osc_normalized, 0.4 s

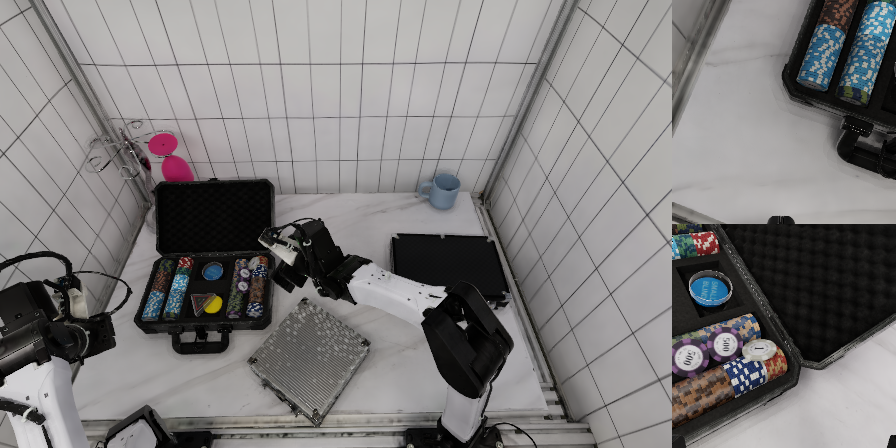R 369 64 188, 56 64 -53, 82 -49 29, 92. L 167 398 217, 48 19 -85, 37 -93 0, 0. Camera -126 -59 881, 65 -1 -76, -1 -100 -1

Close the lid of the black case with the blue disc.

[0.237, -0.065, -0.043, 0.361, 0.276, -0.030, -1.00, 0.000, 0.000, 0.000, 0.000, 0.000, 0.000, 1.00]
